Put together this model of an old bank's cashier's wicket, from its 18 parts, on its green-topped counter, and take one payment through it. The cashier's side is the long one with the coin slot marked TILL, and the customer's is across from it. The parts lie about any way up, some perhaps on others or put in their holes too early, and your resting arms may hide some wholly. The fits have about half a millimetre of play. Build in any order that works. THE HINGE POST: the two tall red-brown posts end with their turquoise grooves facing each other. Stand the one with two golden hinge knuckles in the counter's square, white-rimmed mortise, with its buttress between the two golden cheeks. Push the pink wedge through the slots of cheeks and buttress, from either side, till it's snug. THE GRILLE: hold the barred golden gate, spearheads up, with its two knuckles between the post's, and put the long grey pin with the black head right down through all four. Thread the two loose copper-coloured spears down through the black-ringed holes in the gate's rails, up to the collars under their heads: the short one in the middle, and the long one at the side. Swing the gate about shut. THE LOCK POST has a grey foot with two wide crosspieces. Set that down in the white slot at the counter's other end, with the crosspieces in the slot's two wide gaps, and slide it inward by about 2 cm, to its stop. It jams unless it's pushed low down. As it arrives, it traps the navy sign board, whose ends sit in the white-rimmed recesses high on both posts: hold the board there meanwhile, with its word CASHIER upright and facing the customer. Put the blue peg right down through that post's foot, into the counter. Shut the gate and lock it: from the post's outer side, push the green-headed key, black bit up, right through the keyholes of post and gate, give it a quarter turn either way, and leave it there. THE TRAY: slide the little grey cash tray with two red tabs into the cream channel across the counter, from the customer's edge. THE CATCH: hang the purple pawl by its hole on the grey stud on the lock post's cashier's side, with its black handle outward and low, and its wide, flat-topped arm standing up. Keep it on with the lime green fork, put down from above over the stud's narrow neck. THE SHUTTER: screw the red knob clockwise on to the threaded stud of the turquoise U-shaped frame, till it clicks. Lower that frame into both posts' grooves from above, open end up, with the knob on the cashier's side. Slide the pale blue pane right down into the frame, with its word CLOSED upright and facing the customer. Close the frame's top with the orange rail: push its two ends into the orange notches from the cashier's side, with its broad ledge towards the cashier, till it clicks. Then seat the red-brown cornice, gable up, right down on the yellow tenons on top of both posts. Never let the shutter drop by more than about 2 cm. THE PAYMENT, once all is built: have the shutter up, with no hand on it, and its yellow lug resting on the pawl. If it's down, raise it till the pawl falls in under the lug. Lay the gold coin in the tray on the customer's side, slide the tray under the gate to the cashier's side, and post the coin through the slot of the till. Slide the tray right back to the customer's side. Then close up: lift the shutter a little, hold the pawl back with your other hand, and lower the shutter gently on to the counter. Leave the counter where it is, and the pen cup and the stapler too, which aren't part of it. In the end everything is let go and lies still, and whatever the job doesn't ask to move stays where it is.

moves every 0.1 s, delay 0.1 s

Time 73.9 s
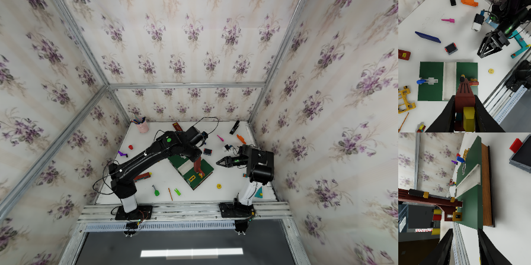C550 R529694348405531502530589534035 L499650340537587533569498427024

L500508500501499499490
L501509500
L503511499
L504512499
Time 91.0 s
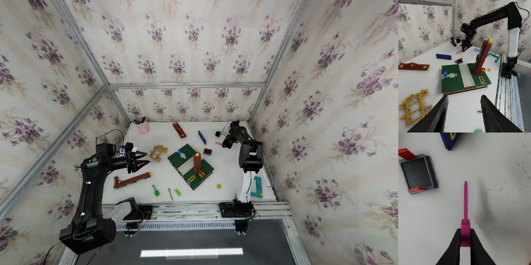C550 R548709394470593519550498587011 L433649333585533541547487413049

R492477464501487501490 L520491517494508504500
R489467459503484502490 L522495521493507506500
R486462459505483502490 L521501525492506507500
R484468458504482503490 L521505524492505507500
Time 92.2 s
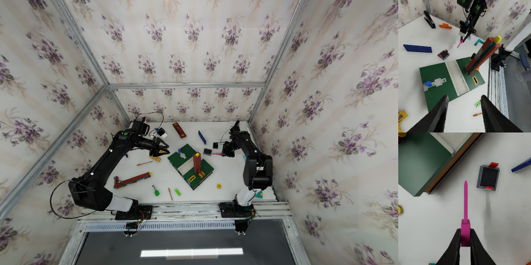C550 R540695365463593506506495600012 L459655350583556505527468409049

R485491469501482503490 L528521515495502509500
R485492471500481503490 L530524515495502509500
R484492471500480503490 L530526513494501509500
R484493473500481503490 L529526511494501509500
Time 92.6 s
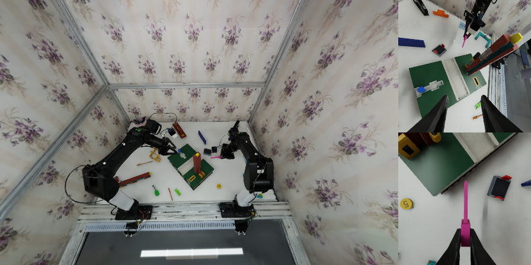C550 R537694360462592501491495599012 L467661352578562497526464410049

R484495474500481502490 L530528510493501509500
R485496475499481502490 L530529509493501509500
R486497477499482502490 L529529507494501509500
R487500478498481502490 L529532504492500509500
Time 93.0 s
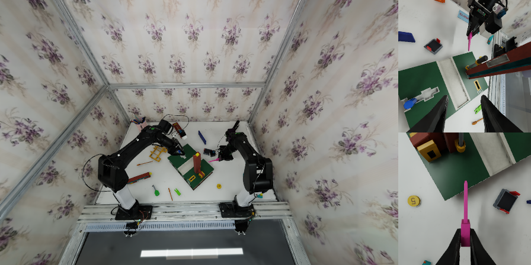C550 R533694355462592495472494596012 L479671354571569487526458413049

R486503480497481502490 L528532502492499509500
R486505482496482502490 L526531502492499509500
R490505485496487502490 L517522502495499506500
R489508488496485502490 L508512503498499504500
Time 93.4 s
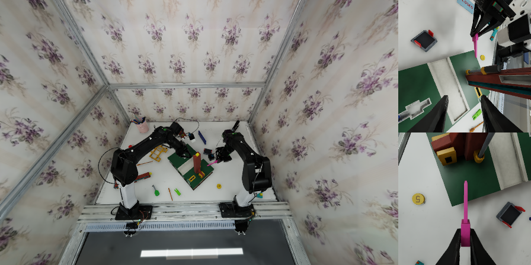C550 R530696352463592488457495590012 L487679354565573480528452417049

R487510489496483502490 L501505502
R486510489495484501490 L501503503
R488510491495486501490 L500504502
R491506492496489501490 L500504502
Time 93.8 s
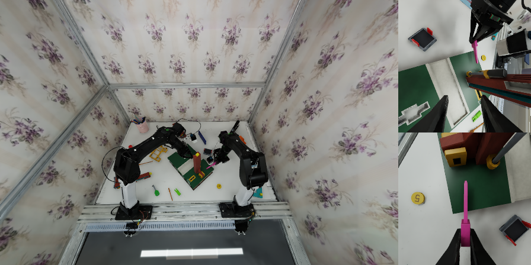C550 R527700351465592481446497584012 L488680354565574480529452417049

R493505493496490501490 L500504502
R494503492496492501490 L500503501
R493501490497494500490 L501503501
R492500488496496500490
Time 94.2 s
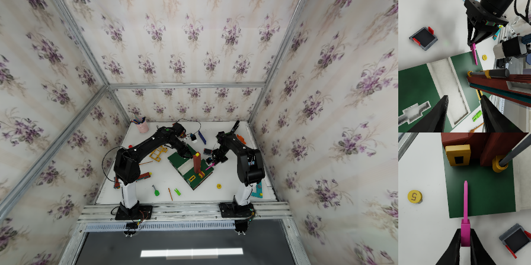C550 R525703351466591476439498579012 L487680355564574481530452417049

R491500487496497500490
R492500486496499500490
R494500488496499500490
R496501488496500500490
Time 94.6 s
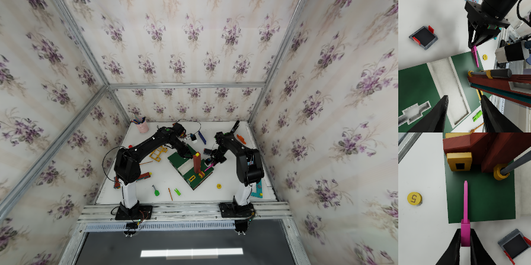C550 R523703350467591475437498578012 L487681355564574481531452418049

R497501489496500500490
R498501489496501500490
R498500489496500500490
R498500489496500500490
R498500491497500500490
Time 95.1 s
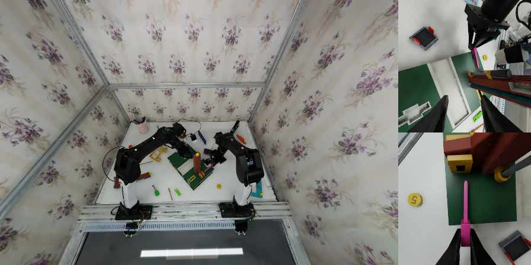C550 R523703350467591475437499578012 L488681355564574481530453417049

R499499493
R499498495
R500498496
R500498497
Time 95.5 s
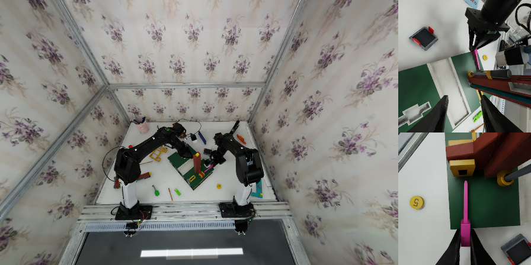C550 R522703348467590473437500578012 L488681355564574481530453417049

R500498498
R500498500
hold
R500498501
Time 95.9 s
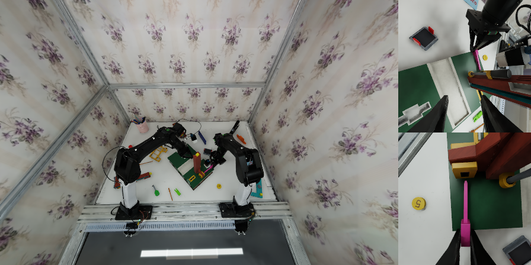C550 R522703347467590472437501578012 L488681355564574481530453417049

hold
R500498501
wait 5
R500500500499500501490
R500500500498499503490
R499500499497499504490
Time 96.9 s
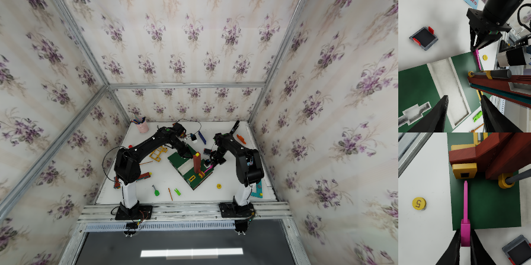C550 R522703347467590472437501578012 L488681355564574481530453417049

R499501499496499504490
R499501500496499503490
R500502502497500502490
R501503503
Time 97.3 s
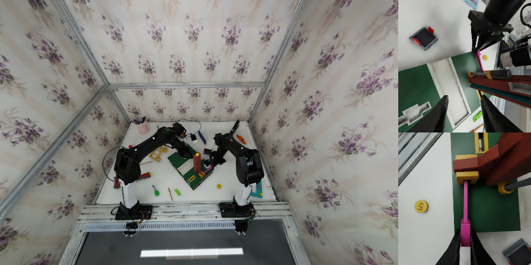C550 R521702346465588469436501577012 L488681355564574481530453417049

R501504504
R502505504
R502504503
R501503502
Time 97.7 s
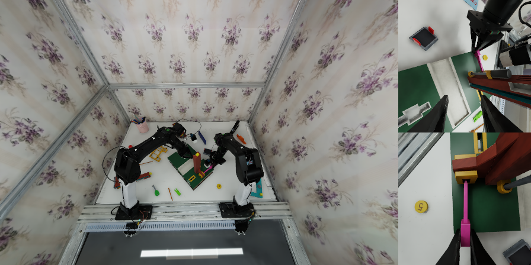C550 R522703346464588468436502577012 L488681355564574481530453417049

hold
hold
hold
hold
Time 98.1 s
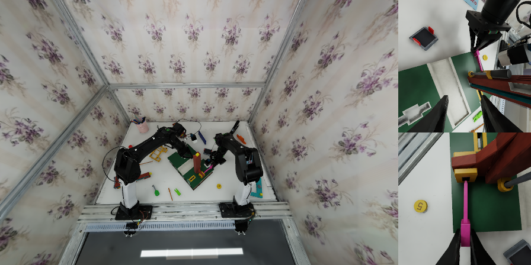C550 R521703347464587468436502577012 L488681355564574481530453417049

hold
R499500500
R497500499500499500490
R497500498
R497500498
R497500498
R497500498500501500490
R496500497
R496500497
R495500496
R493500494
R494501494
R495501495
R497500496
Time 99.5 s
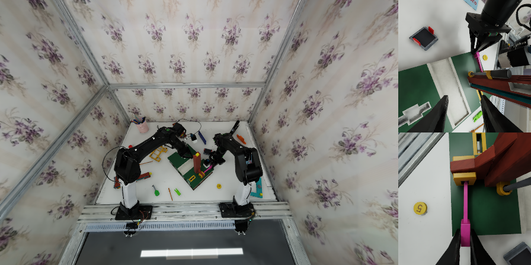C550 R520703346464587467436502577011 L488681355564574481530453417049

R497500497
R497500497
R498500497
R498500497
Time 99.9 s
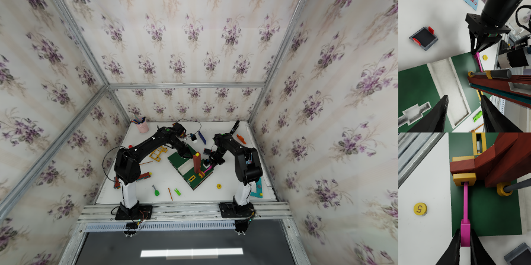C550 R520703346464587467437502577011 L488681355564574481530453417049

R498500498
hold
hold
hold
